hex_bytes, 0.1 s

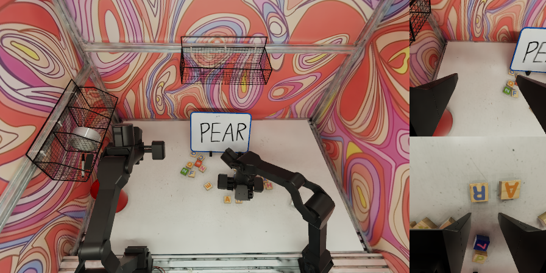R 147 868 381, -1 100 1, -100 -1 8, 39. L -227 624 445, 1 66 75, 100 -1 0, 86. Camera 912, 0 79 62, 100 0 0

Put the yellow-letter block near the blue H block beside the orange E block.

7158297FC7FD80289F871800800800800800800000
